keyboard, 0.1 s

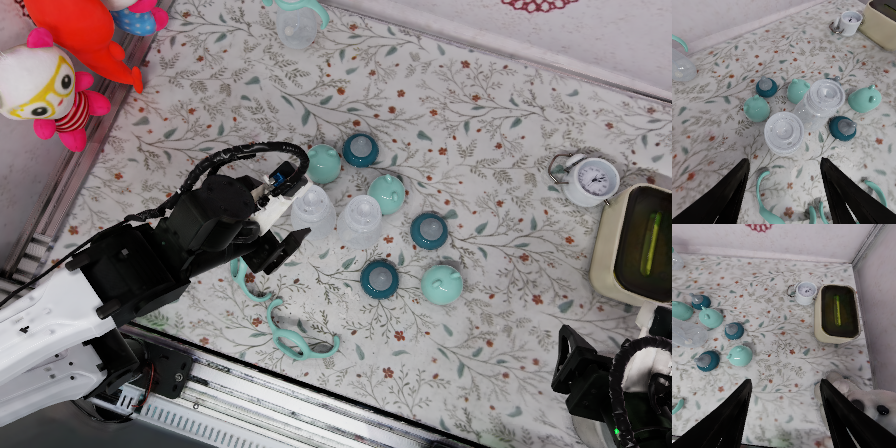R 319 531 -21, 15 72 67, 97 0 -22, 71. L -65 599 156, 55 71 44, 62 1 -79, 73. Camera 762, 1 97 23, 100 -1 0

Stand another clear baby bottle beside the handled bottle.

L> d5 f9 w4 k1 j1 z2
